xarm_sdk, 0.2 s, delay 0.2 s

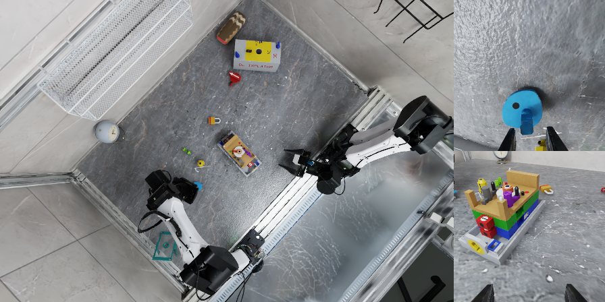R 145 -90 72, 87 37 -32, 39 -92 0, 60. L 338 246 50, -14 -24 -96, 93 29 -21, 27. Camera 289 91 928, 5 -5 -100, -73 -68 0
right.set_servo_cartesian([145.0, -90.0, 71.9, 179.6, -71.3, 23.2])
right.set_gripper_position(532)
left.set_servo_cartesian([337.8, 246.1, 50.3, -167.9, 10.9, 109.5])
left.set_gripper_position(235)

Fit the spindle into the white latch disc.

right.set_servo_cartesian([145.0, -90.0, 71.9, 179.8, -71.3, 22.9])
right.set_gripper_position(527)
left.set_servo_cartesian([330.4, 244.6, 35.6, -166.8, 10.4, 110.1])
